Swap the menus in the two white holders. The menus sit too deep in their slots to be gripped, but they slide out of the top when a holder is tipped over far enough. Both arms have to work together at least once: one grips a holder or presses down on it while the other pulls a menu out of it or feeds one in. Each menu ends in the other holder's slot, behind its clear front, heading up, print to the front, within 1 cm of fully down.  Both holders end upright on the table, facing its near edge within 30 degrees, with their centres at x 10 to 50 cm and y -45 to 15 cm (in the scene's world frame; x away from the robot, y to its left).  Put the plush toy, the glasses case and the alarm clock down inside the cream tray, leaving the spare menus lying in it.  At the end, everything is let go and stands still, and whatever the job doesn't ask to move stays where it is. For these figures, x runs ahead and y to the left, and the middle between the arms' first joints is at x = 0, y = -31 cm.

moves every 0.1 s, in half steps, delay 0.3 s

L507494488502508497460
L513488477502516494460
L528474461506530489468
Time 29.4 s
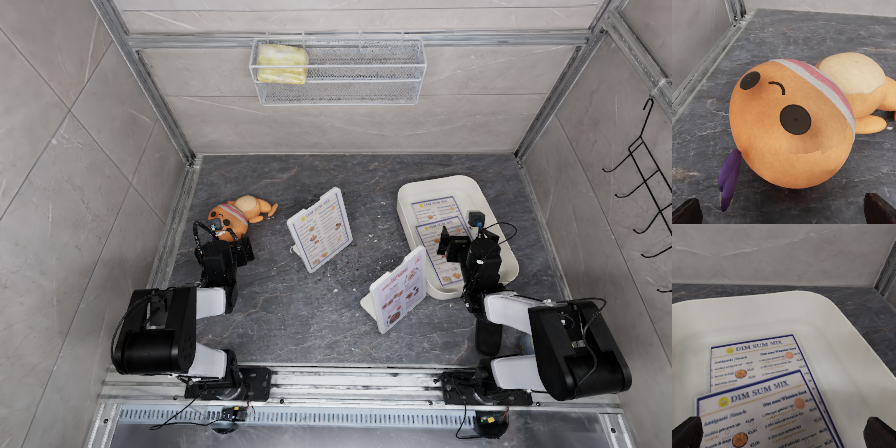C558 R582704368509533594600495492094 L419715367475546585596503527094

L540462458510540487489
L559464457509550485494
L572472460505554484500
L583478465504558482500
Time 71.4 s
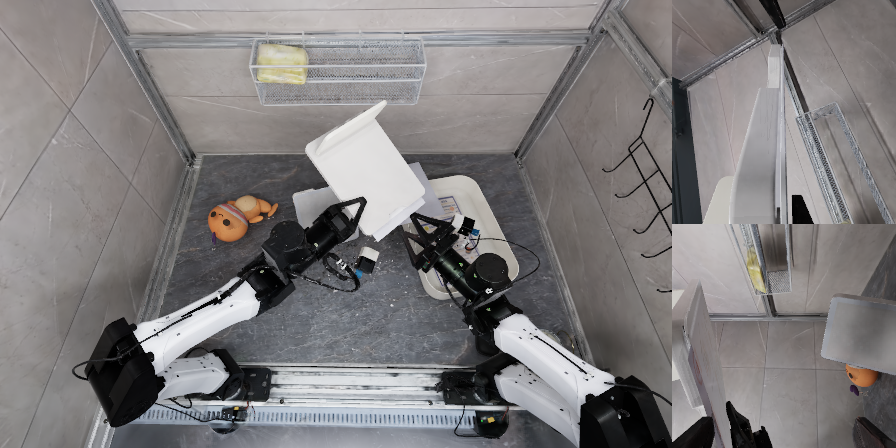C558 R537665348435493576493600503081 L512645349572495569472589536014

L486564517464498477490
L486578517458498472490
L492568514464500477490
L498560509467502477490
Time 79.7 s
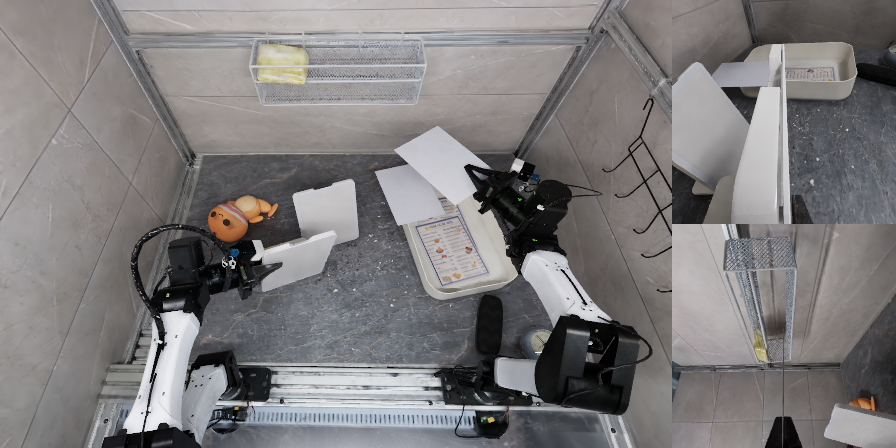C558 R572654380445502583499600497000 L466675331587528541540509409014

L538536494466514469490
L535536494469514471490
L533538493471514475490
L524526488478514480490
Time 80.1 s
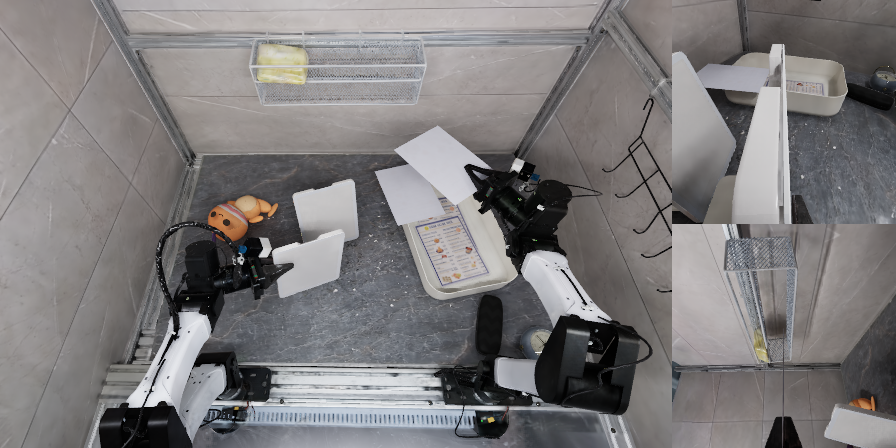C558 R572654380445502583499600497000 L472682333591519537539492408014

L521524486481512482490
L518524484483512486490
L519534482481512488490
L516534479477512490490
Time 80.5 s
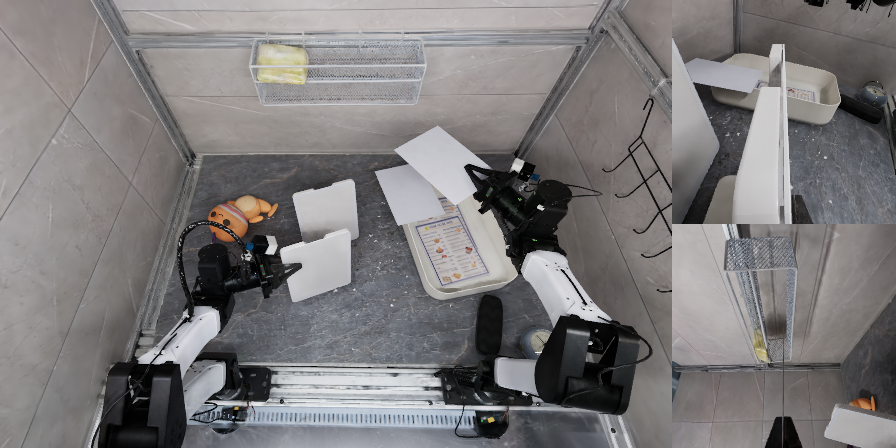C558 R572654380445502583499600497000 L476687336593513534536481409014

L512532479481510492490
L508532476482510494490
L507536475484510495490
L507542475480510497490
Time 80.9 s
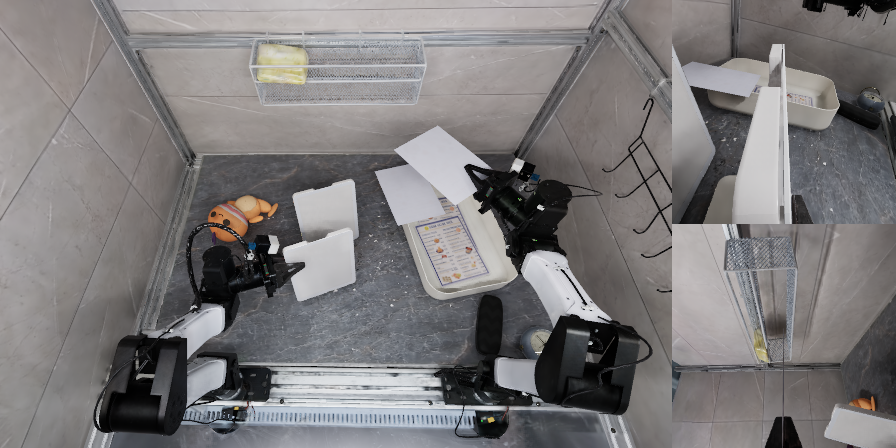C558 R572654380445502583499600497000 L478689337594509533534479408014

L508542473480510497490
L508534473480510497490
L506532472480510497490
L506528472480510497490
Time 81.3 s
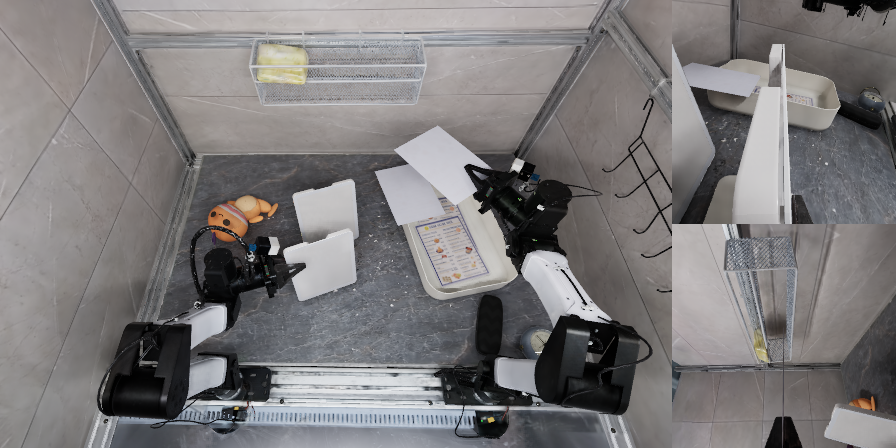C558 R572654380445502583499600497000 L478691337594508532533480408014

L506528472477510497490
L506530472477508497490
L506532472474508498490
L506528476477508497490
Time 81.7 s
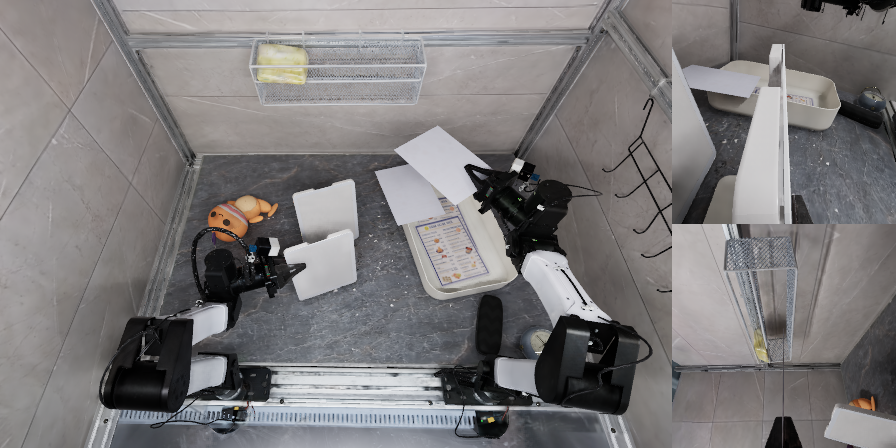C558 R572654380445502583499600497000 L478691337594507532533482407014

L504518485484506498490
L502512491490502500490
L501506496494500501490
L500504497
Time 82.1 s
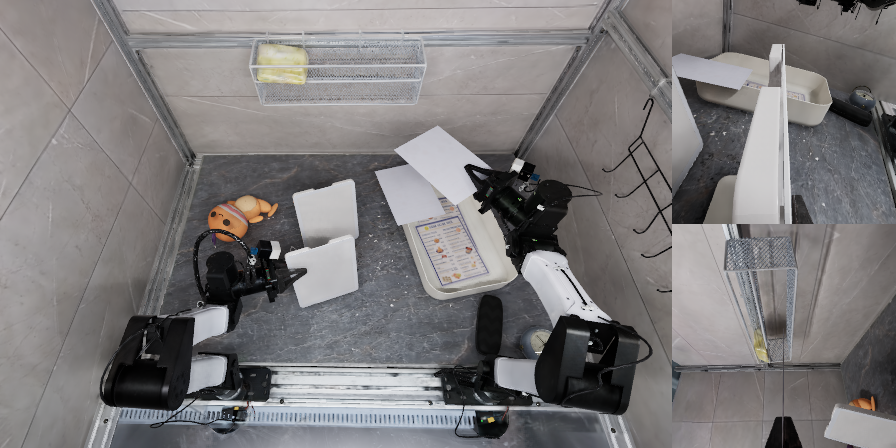C558 R572654380445502583499600497000 L479694334595508529530475408014

hold
hold
hold
hold
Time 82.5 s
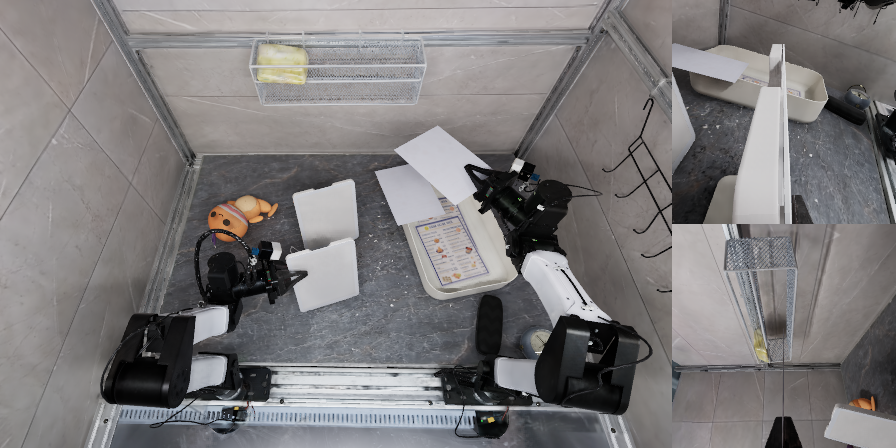C558 R572654380445502583499600497000 L479695334596509528529471409014

hold
hold
hold
L499500502500500500531
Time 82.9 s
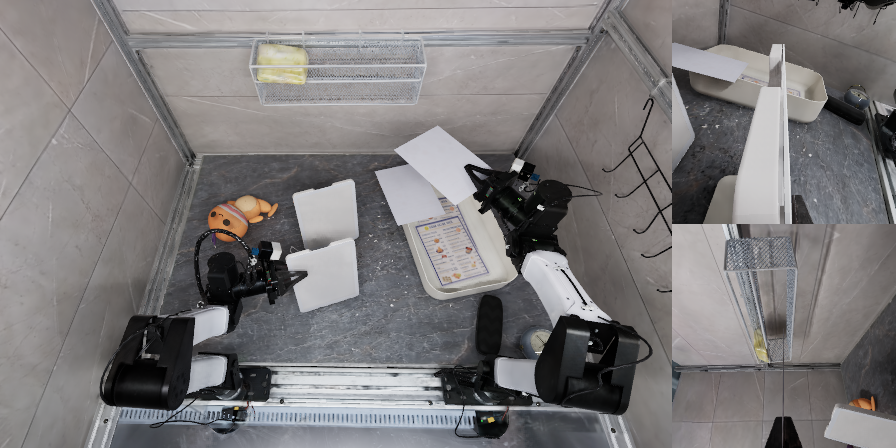C558 R572654380445502583499600497000 L479695333596509528529471409014

L499500502500500500531
L500500503500500500524
L500506503
L499508504
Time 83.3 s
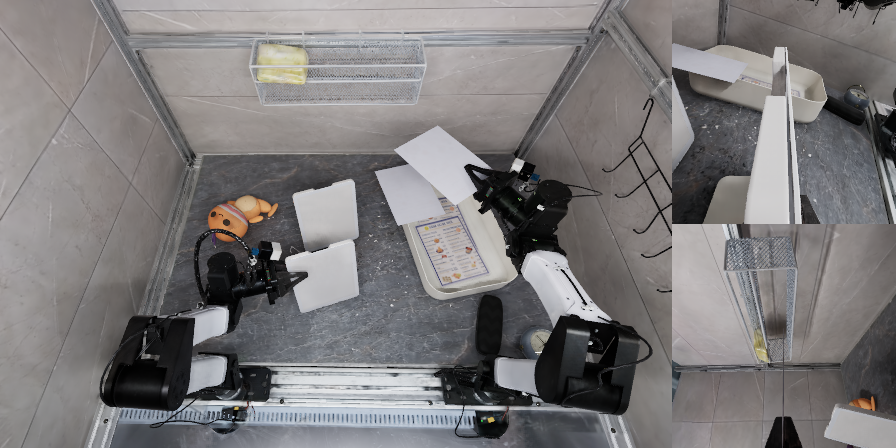C558 R572654380445502583499600497000 L479695333596509528529472409031

L499508504
L492506501
L484502498495500504500
L474500495496500505500
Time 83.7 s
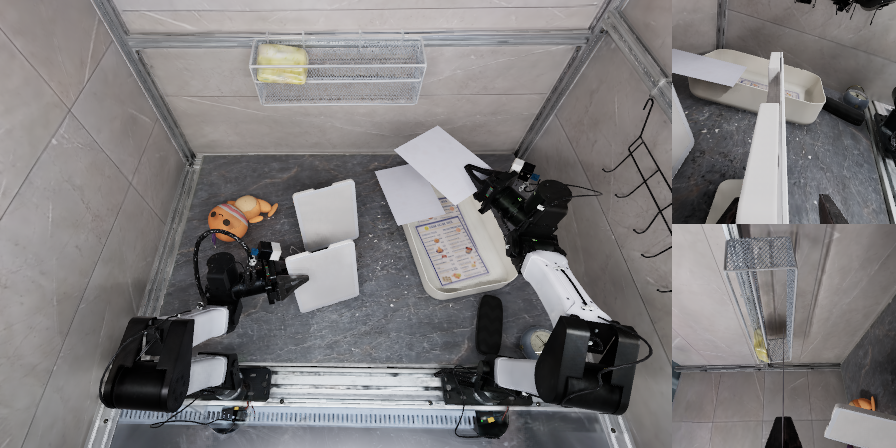C558 R572654380445502583499600497000 L479694333596508527529473408043

L468496493497502508500
L467500487495504506500
L468506483491506505500
L470512477488506503500
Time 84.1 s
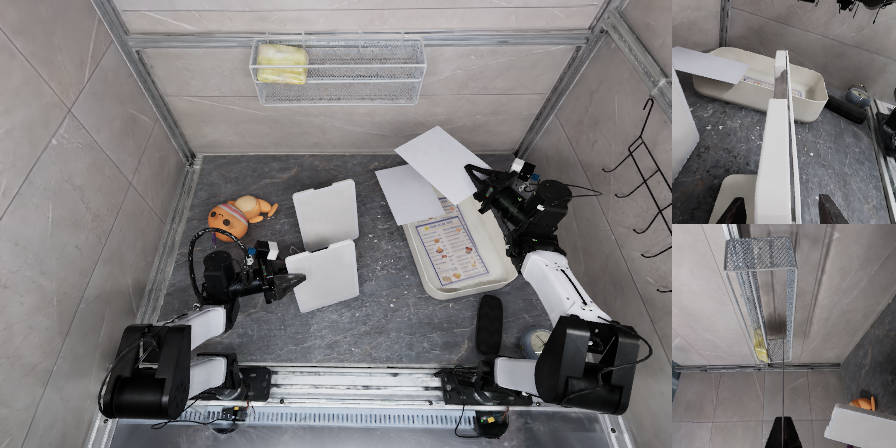C558 R572654380445502583499600497000 L476693334595510529530474408043

L474512475487506500500
L478508473490506500500
L481504472491506498500
L481502475491506498500
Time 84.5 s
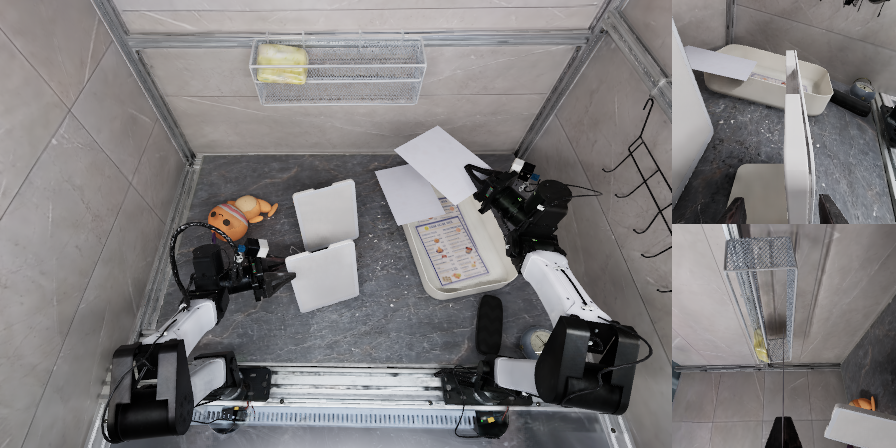C558 R572654380445502583499600497000 L470692334595513529532475408043

L484504475490506497500
L485502473491506495500
L486500472492506494500
L484494475492506494500
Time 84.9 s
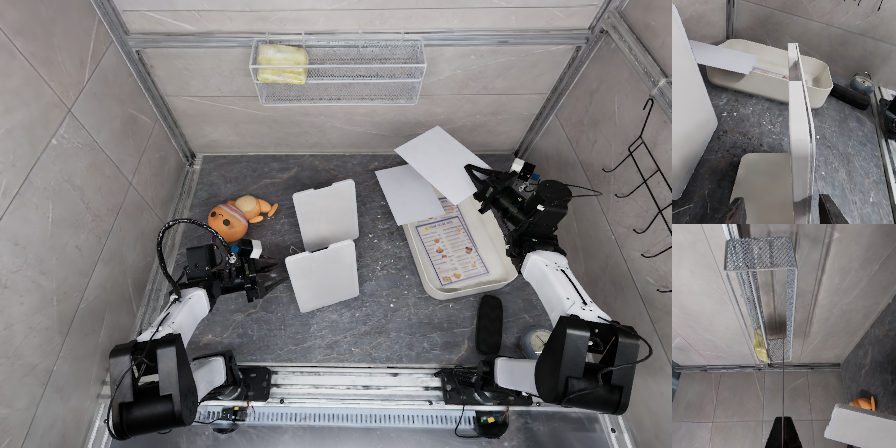C558 R572654380445502583499600497000 L467692334595515528531476408043

L483490479492504494500
L476486502492504494500
L472484524491504495500
L479486550491504495500
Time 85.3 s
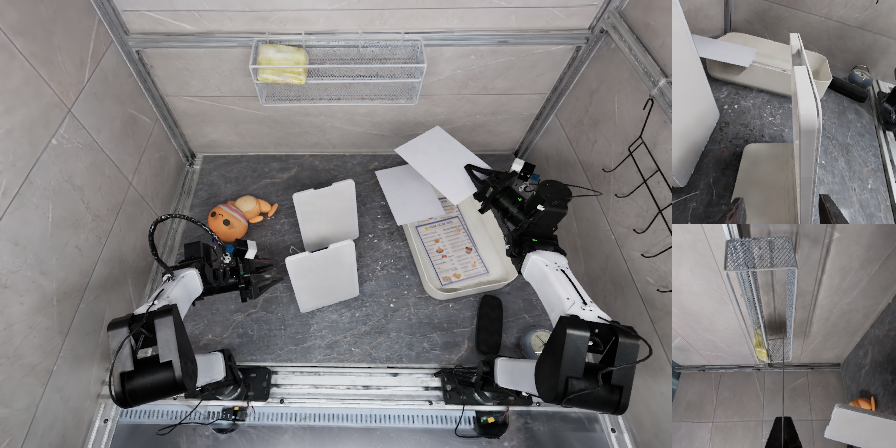C558 R572654380445502583499600497000 L463694334595517526530476408043

L492488559490502497500
L501492544490502497500
L510498549485500496500
L515504559484500495500
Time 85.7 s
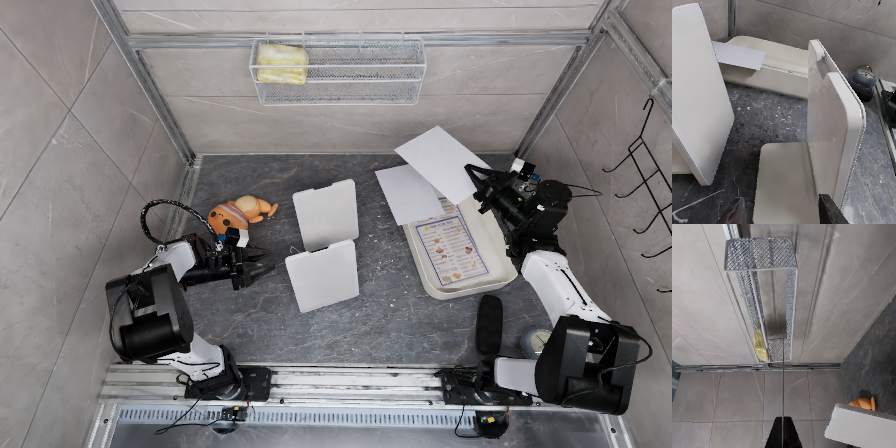C558 R572654380445502583500600497000 L458692342595517525529478407043

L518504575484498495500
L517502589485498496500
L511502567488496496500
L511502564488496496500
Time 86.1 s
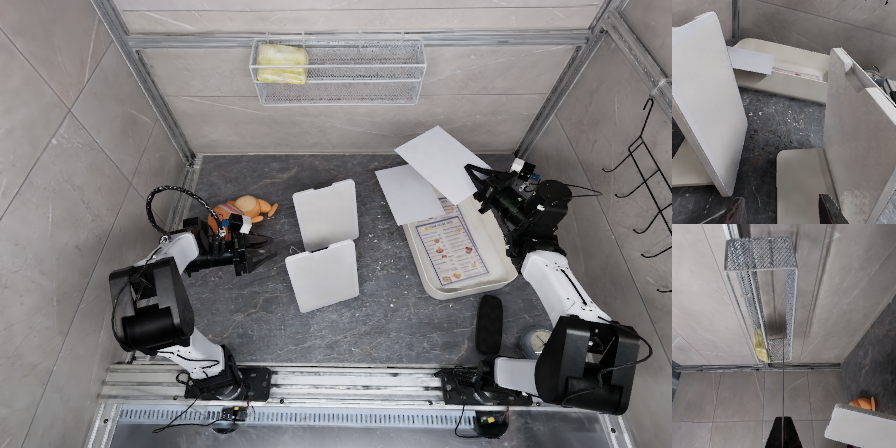C558 R572654380445502583500600497000 L459692350595517524528478406043

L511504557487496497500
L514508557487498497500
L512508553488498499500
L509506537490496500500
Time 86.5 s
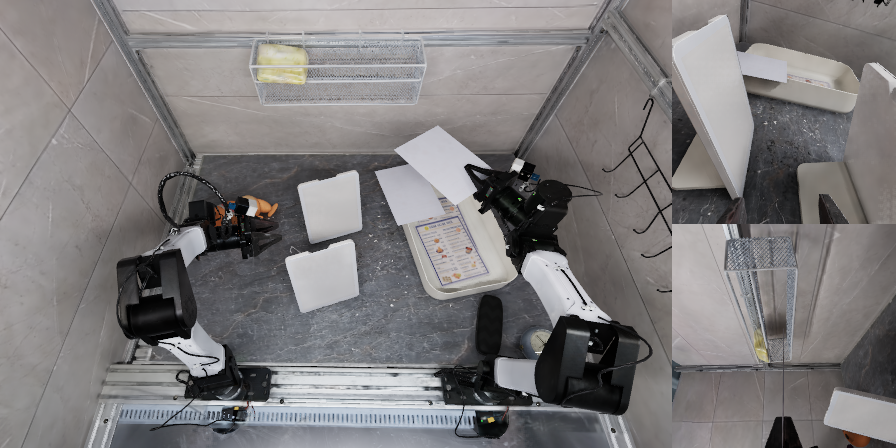C558 R572654380445502583500600497000 L461692361596517524528476407043

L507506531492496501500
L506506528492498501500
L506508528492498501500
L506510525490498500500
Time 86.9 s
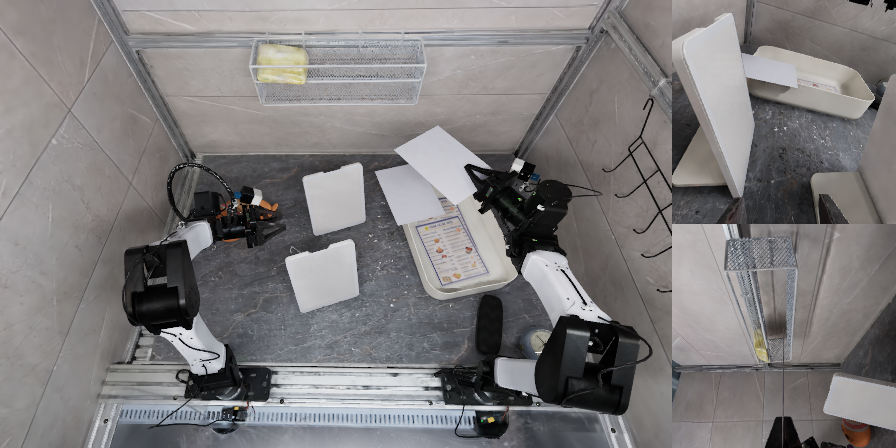C558 R572654380445502583500600497000 L463692368596516525528475407043

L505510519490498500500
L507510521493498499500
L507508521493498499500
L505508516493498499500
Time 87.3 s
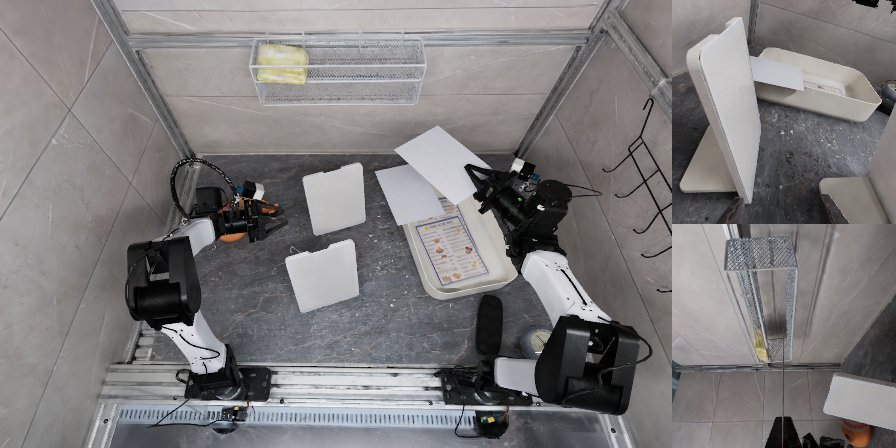C558 R572654380445502583500600497000 L464692371595516525529475408043

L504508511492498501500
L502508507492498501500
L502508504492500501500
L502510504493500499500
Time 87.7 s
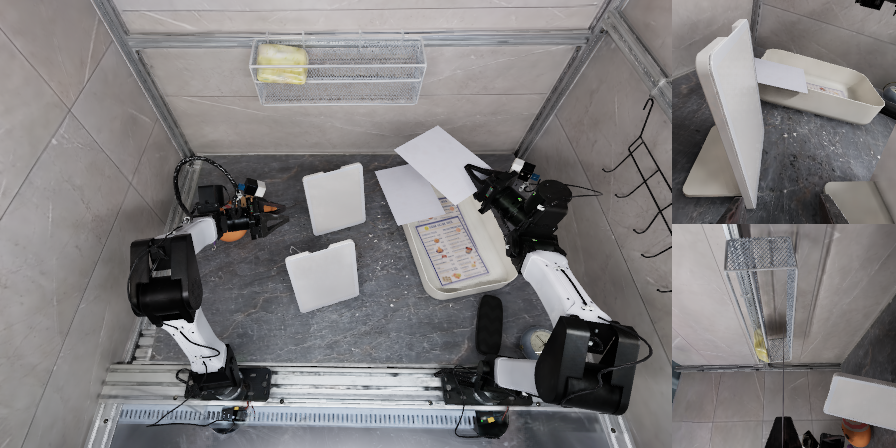C558 R572654380445502583499600497000 L465692374595516525529474408043

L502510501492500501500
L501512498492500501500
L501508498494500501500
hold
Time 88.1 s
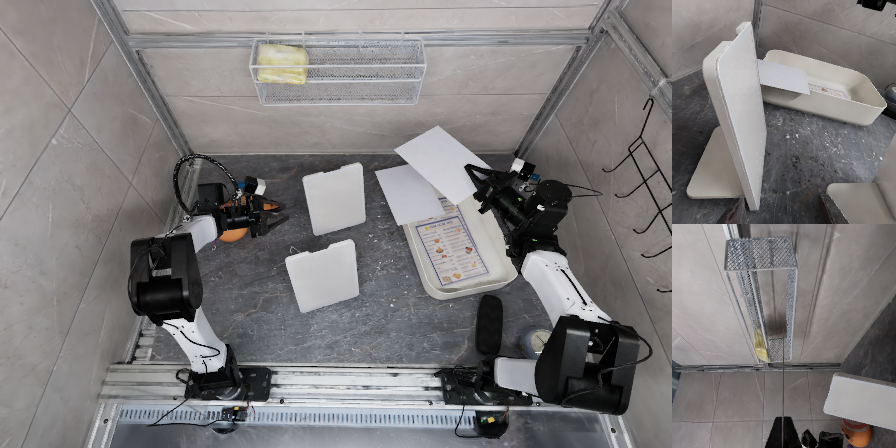C558 R572654380445502583499600497000 L464692375595516525529474408043

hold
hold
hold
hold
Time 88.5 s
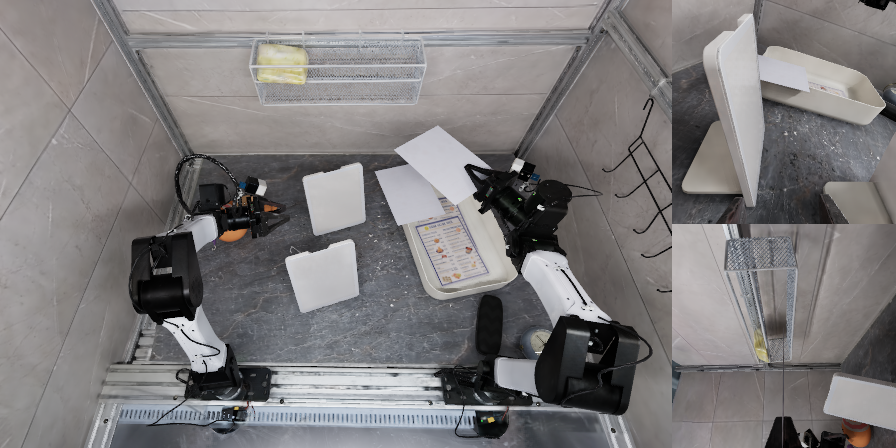C558 R572654380445502583499600497000 L465693375595517525529471409043

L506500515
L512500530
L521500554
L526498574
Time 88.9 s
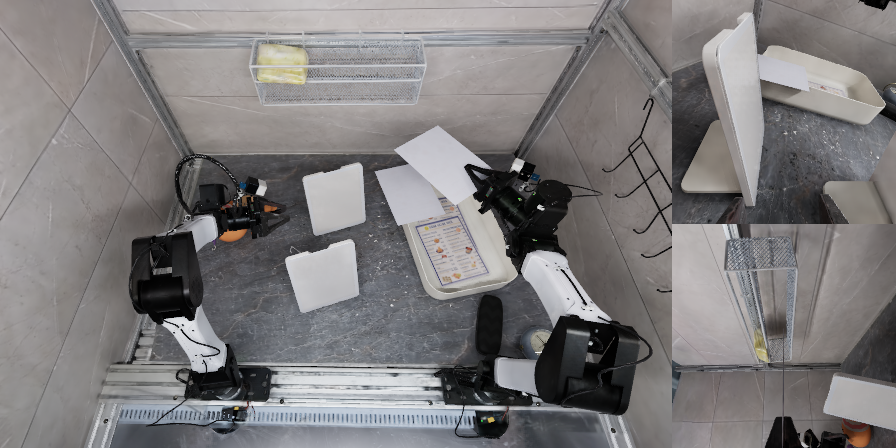C558 R572654380445502583499600497000 L465693375595517525529471409043

L523496571
L519494560
L522496540501498496500
L529498528502496494500
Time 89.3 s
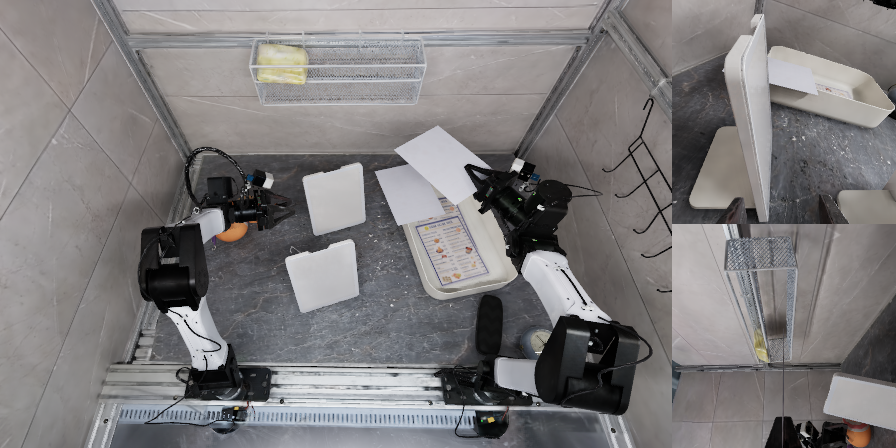C558 R572654380445502583499600497000 L469695382596518523528471408043

L542502520503496490500
L552504518504494488500
L551508519505494486500
L547506521505492486500
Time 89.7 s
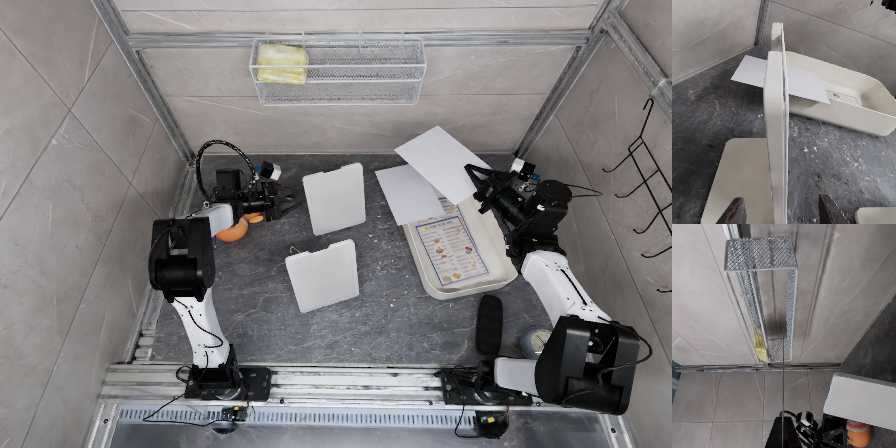C558 R572654380445502583499600497000 L473695388596516523527471408043

L532496520507492488500
L522490514507492491500
L510488510506492492488
L501490506504494495488
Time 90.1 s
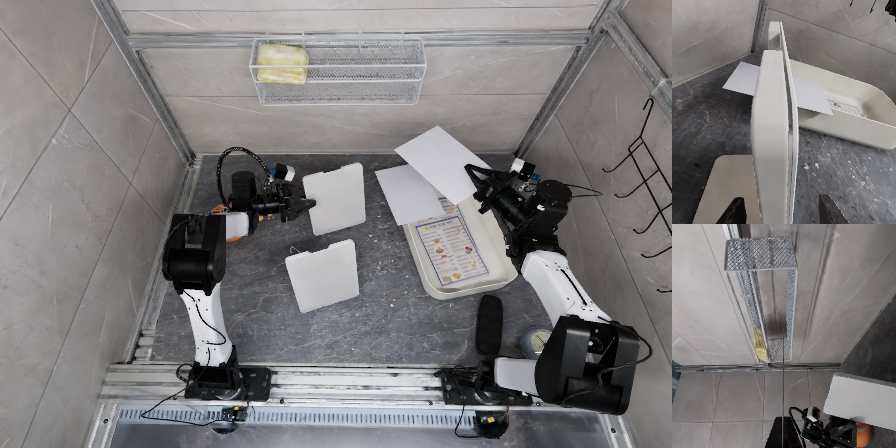C558 R572654380445502583499600497000 L482698390596512524526470408043

L496498502502494497493
L496502499
L497504498
L497504498
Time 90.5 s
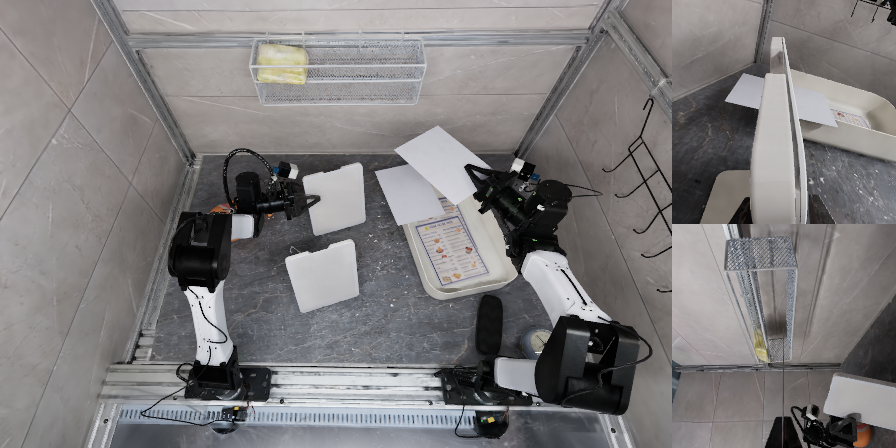C558 R572654380445502583499600497000 L484697392596508526527471408032

L498502499500498500492
L499500502500498500492
L499500502500500500495
hold
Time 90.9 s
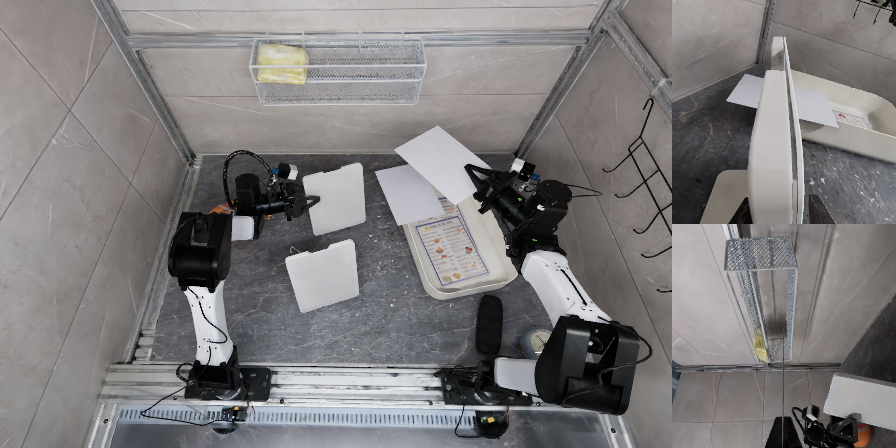C558 R572654380445502583499600497000 L484697392596508527528471408032

hold
hold
L498500499500500500476
L498500499500500500476
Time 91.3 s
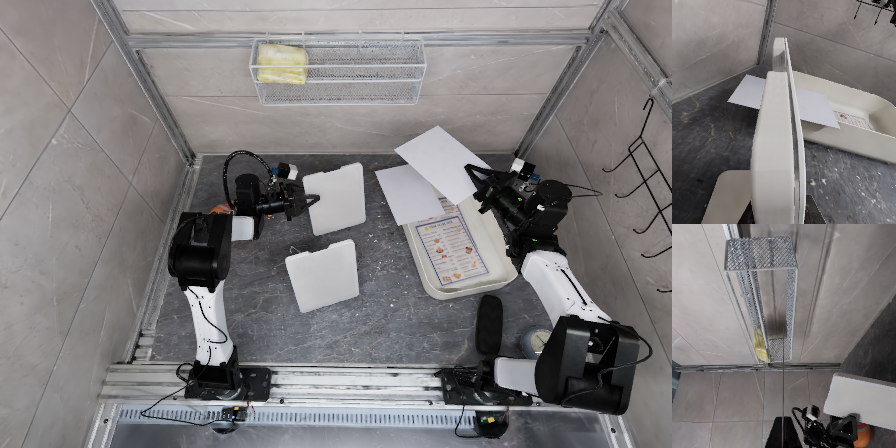C558 R572654380445502583499600497000 L484697392596507527528471408024

L500502500498500499487
L500502500497500500487
L500502500497500500487
L500478500
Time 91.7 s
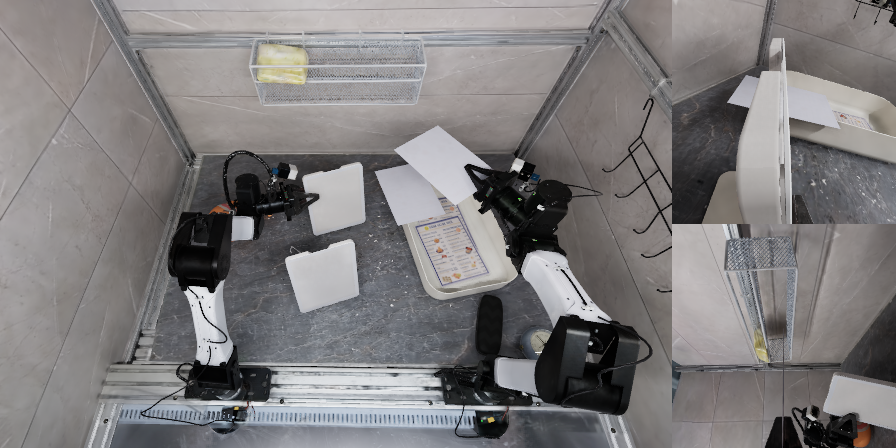C558 R572654380445502583499600497000 L484697392596507527528472408014

L500452500
L499424494508498506490
L499396492519496512490
L499392492525496514490
L500386490542496518490
L501382488556496523490
L503386487566496526490
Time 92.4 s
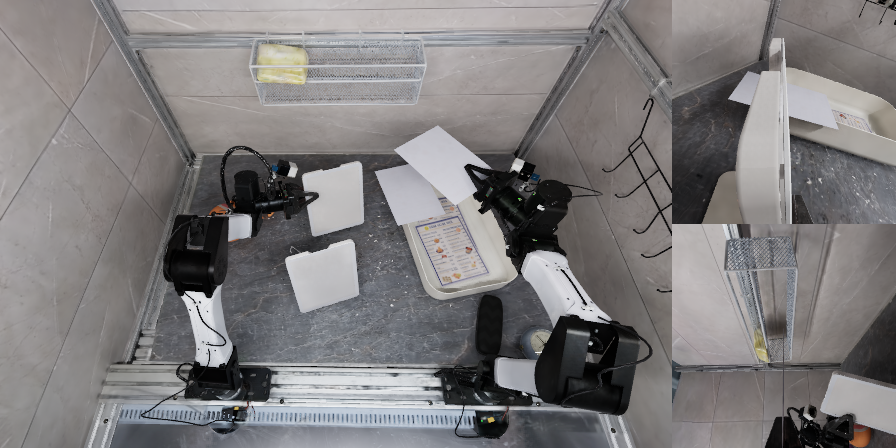C558 R572654380445502583499600497000 L484694391595512529531469410014

L504386485572496528490
L502392484575496528490
L502402481573496529490
L502412478573496529490
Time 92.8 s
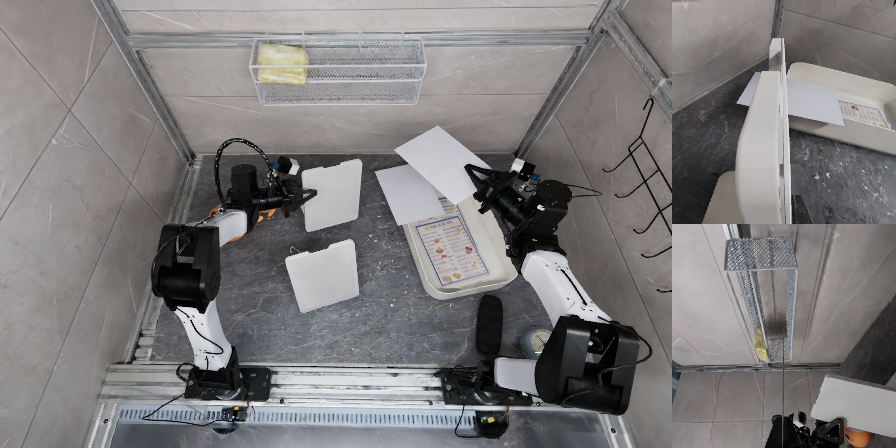C558 R572654380445502583499600497000 L483688389592520534538483409014

L502416478573496529490
L500416480575494531490
L501412483578494530490
L499406484579494531490
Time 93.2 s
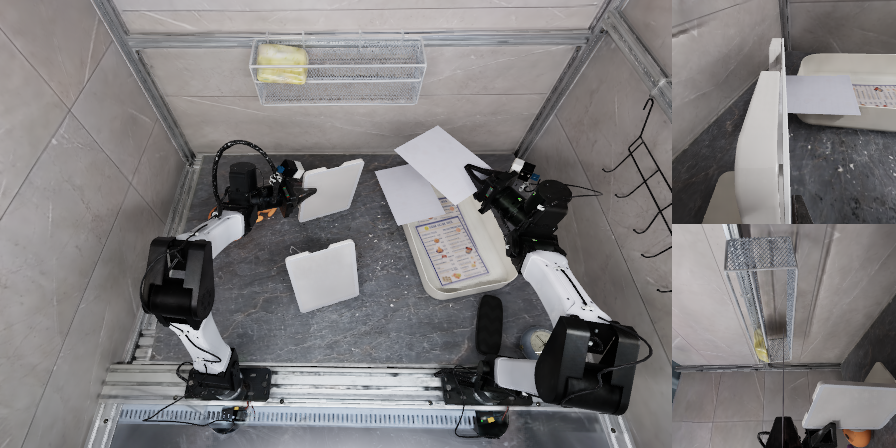C558 R572654380445502583499600497000 L483683387587525542541508409014

L500402487581496530490
L499400489582496531490
L499400489583496529490
L499398489583494529490
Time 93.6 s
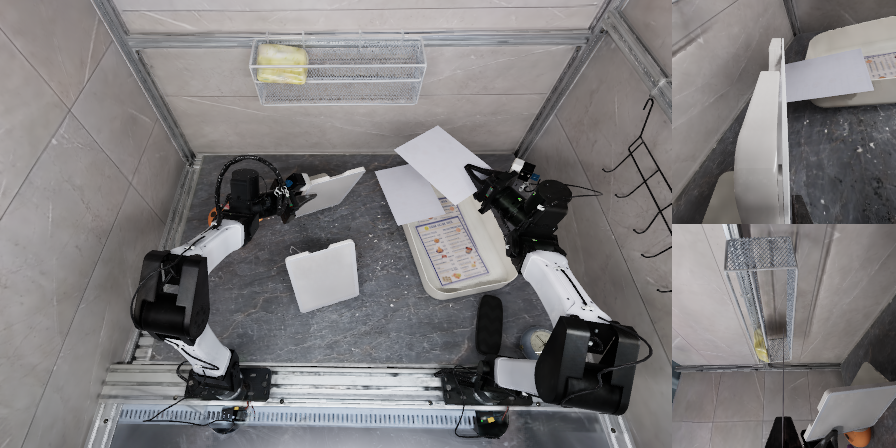C558 R572654380445502583499600497000 L483683383582530549540532414014

L499394492586494529490
R485496486 L499386494590494527490
R472494474 L498378499593494527490
R453492453 L499372502593496527490
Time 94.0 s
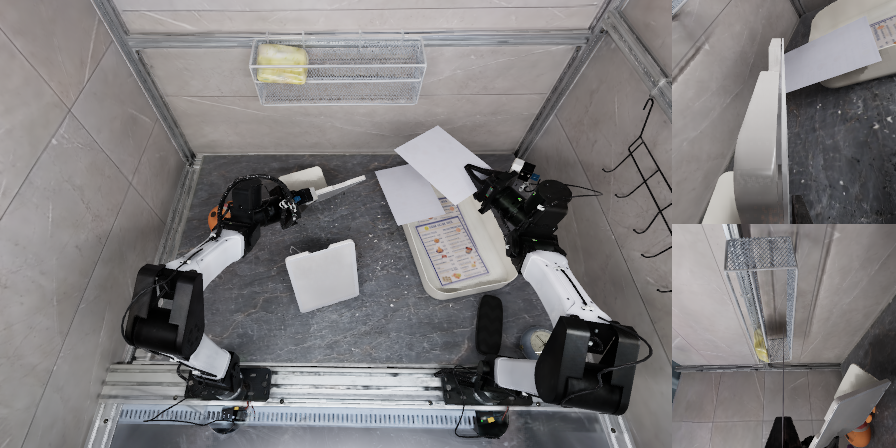C558 R572654380445502583499600497000 L483684379575534556534553422014

R447496444 L499370502592496526490
R457504454494504501500 L499368504585496518490
R459512461493506499500 L500370503583496517490
R457522464492508501500 L500370503583496517490
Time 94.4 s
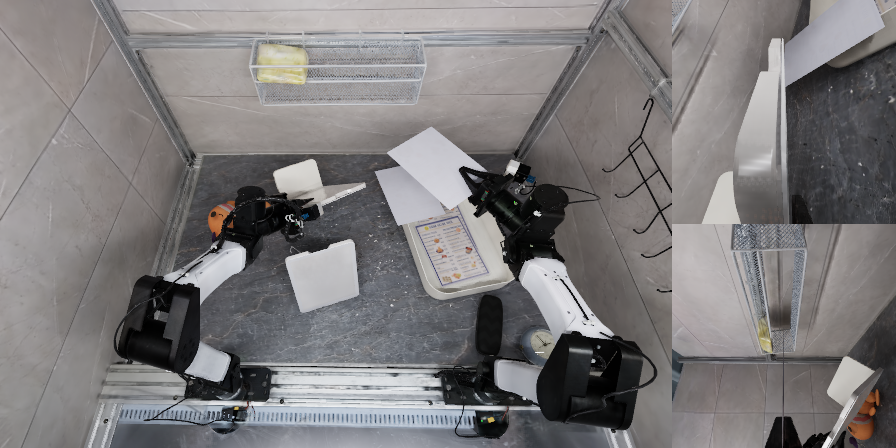C558 R566651374443500582500600500000 L483684377570534563525572435014

R461528469490508500500 L500370503579496516490
R463528476493510499500 L500366503579496513490
R471528488493512499500 L500364503577496512490
R471534492493510499500 L500364503575496508490
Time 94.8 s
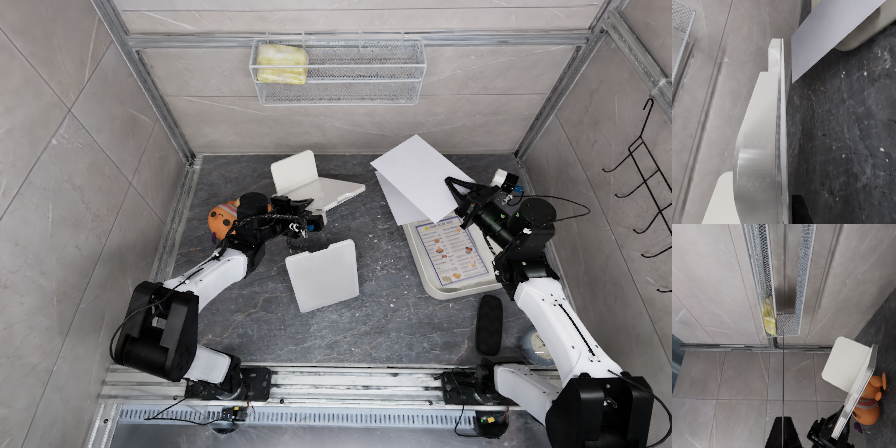C558 R556649365441500581500600500000 L483684376566531569515584448014

R478532496494510498500 L502364501571496507490
R487526497496510499500 L500364503568498504490
R492520501497510498500 L500364500568498504490
R494520505498508499500 L500364500567498502490
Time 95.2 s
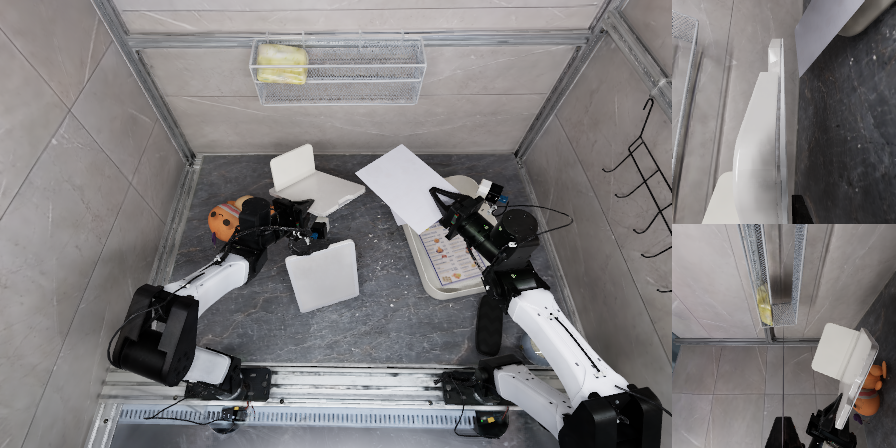C558 R549651361441501581500600499000 L483683375563528573507591458014

R494520505498506499500 L501366498567498502490
R492522507498506499500 L501364498567498502490
R489520507 L501364498567496502490
R489518507 L501362498566496500490
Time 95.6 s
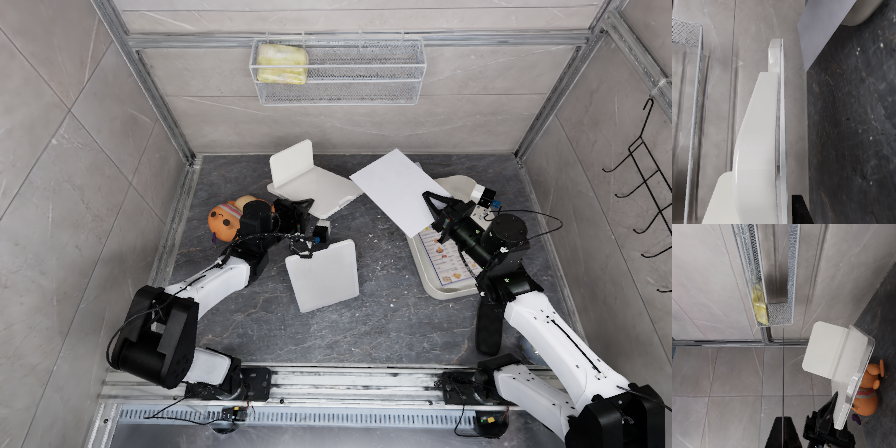C558 R546653360442502582500600498000 L483683375561526575502594465014

R495516509 L501362498562498498490
R500514510 L500364500556498496490
R503512510 L497364500553498493490
R501512508 L498366499552500492490
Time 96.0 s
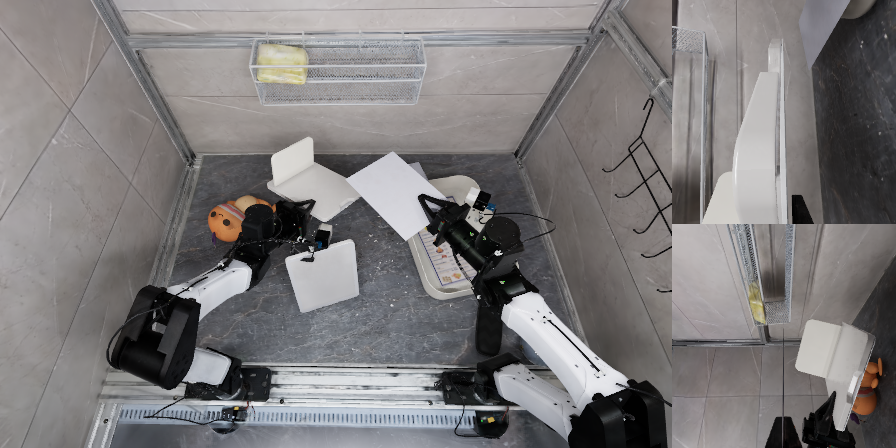C558 R544655359443502582500600497000 L484683374560524577497596472014

R501514508 L501368498550500491490
R501514508 L501376498547500491490
R501512506 L502396501540500491490
R500504503 L501424506530500491490
